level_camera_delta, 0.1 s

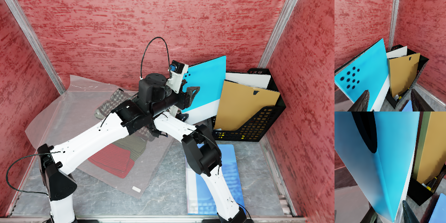R 82 718 577, 74 26 62, 67 -19 -72, 29. L 82 466 500, 72 15 68, 70 -12 -71, 61. Camera 872, 0 77 64, 100 -1 0

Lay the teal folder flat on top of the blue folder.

R517476475512502497498 L498504500500500499499
